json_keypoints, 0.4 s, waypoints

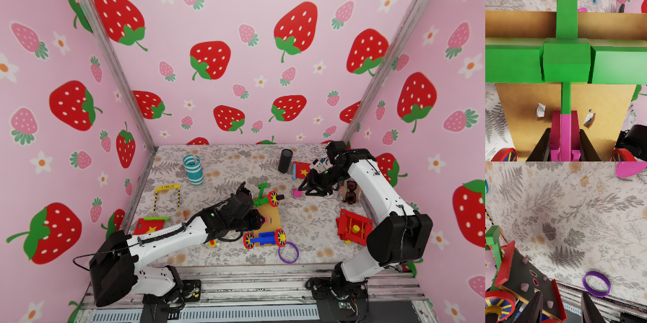R 297 -198 209, 9 53 -85, -22 -82 -53, 37. L 198 -16 159, 33 -66 -67, -16 -74 65, 24. Camera -132 66 863, 67 -2 -74, -2 -100 1
{"right": {"points": [285.9, -261.1, 310.2, 303.3, -174.8, 223.9, 291.0, -221.2, 193.7]}, "left": {"points": [158.8, 63.7, 239.8, 194.8, -32.0, 173.3, 201.9, 0.6, 144.8]}}

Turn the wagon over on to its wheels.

{"right": {"points": [302.5, -254.6, 312.8, 321.0, -157.2, 239.6, 292.3, -192.1, 207.1]}, "left": {"points": [152.2, 43.8, 241.8, 203.2, -60.1, 208.6, 208.9, -50.1, 192.2]}}
